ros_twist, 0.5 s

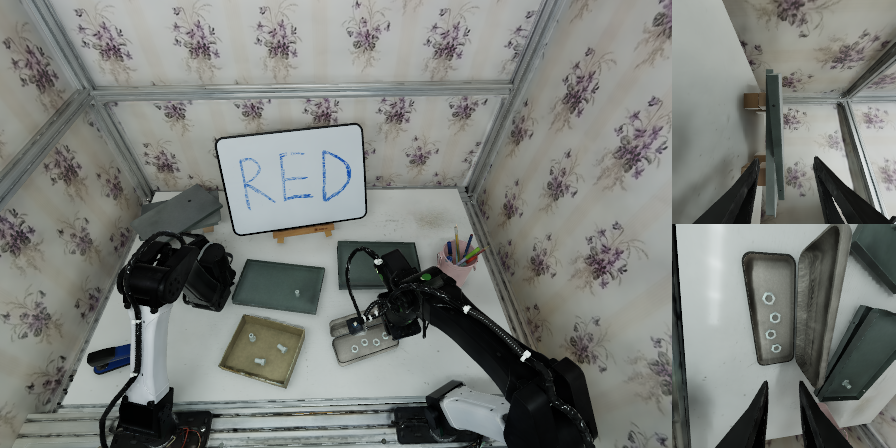R 194 -200 105, 19 12 -97, 94 27 22, 27. L 464 350 81, 67 74 -1, 2 0 100, 50. Camera -146 -66 863, 65 -2 -76, -2 -100 0

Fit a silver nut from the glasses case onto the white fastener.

right_twist: {linear: {x: 0.006, y: 0.000, z: -0.040}, angular: {x: -0.07, y: 0.14, z: -0.01}}
right_gripper: {position: 0.028}
left_twist: {linear: {x: 0.000, y: 0.000, z: 0.000}, angular: {x: 0.00, y: 0.00, z: 0.00}}
left_gripper: {position: 0.051}
